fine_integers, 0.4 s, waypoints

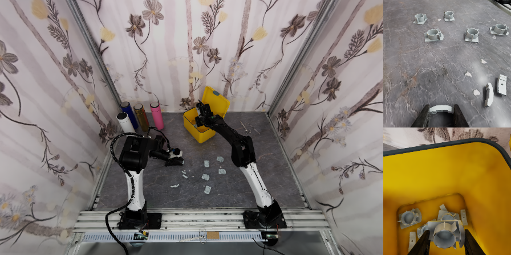R 610 -5 79, 67 25 -70, 37 -93 3, 41. L 315 117 14, -16 -87 -46, -98 18 -1, 28. Camera -131 62 897, 63 -1 -77, -1 -100 1
60972,-516,7932,-27343,-5528,-11667,4073,31520,11653,1375,13842,-16636,8488,2823

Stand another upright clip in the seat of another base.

60766,-546,7675,-27348,-5566,-11610,5365,31488,11690,1323,13925,-16736,8484,4144
